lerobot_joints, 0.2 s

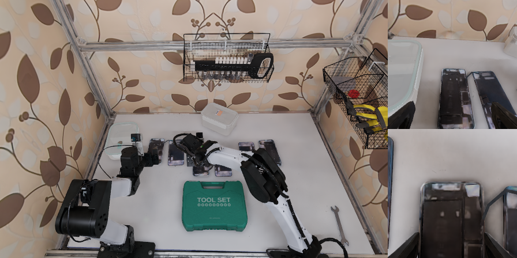R joints 48 135 104 -37 21 39, 400 59 14, 50 4 -86, 9 -100 1, 77. L joints 0 82 23 35 1 -5, 381 299 107, 92 -2 -40, 1 -100 9, 92. Camera -176 18 893, 66 7 -75, 7 -100 -4
{"right_j1.pos": 48.4, "right_j2.pos": 135.0, "right_j3.pos": 104.1, "right_j4.pos": -36.6, "right_j5.pos": 20.8, "right_j6.pos": 39.1, "right_grip.pos": 85, "left_j1.pos": 0.2, "left_j2.pos": 81.7, "left_j3.pos": 23.2, "left_j4.pos": 34.6, "left_j5.pos": 1.0, "left_j6.pos": -5.3, "left_grip.pos": 100}

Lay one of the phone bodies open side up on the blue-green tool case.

{"right_j1.pos": 48.6, "right_j2.pos": 129.4, "right_j3.pos": 109.1, "right_j4.pos": -44.5, "right_j5.pos": 21.3, "right_j6.pos": 38.7, "right_grip.pos": 60, "left_j1.pos": 0.2, "left_j2.pos": 81.7, "left_j3.pos": 23.2, "left_j4.pos": 34.6, "left_j5.pos": 1.0, "left_j6.pos": -5.3, "left_grip.pos": 100}
